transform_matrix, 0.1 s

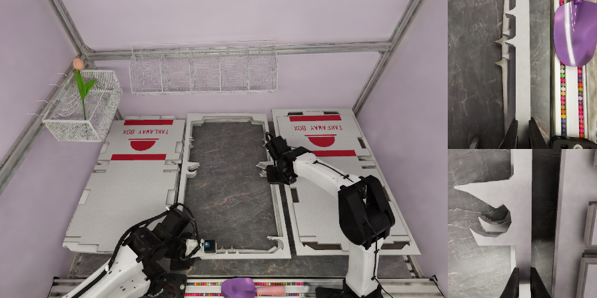R 392 -94 53, 27 5 -96, 10 -99 -3, 13. L 82 174 64, 5 -48 -88, -99 -10 0, 12. Camera -93 46 876, 60 8 -79, 9 -100 -3
right matrix: 0.959 0.098 0.266 0.392 0.087 -0.995 0.053 -0.094 0.270 -0.027 -0.962 0.053; gripper: 0.013
left matrix: 0.088 -0.995 0.052 0.082 -0.872 -0.102 -0.478 0.174 0.481 -0.004 -0.877 0.064; gripper: 0.012

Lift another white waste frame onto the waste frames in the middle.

right matrix: 0.960 0.090 0.267 0.393 0.084 -0.996 0.034 -0.093 0.269 -0.010 -0.963 0.042; gripper: 0.000
left matrix: 0.070 -0.996 0.049 0.089 -0.886 -0.084 -0.456 0.176 0.458 -0.011 -0.889 0.049; gripper: 0.000
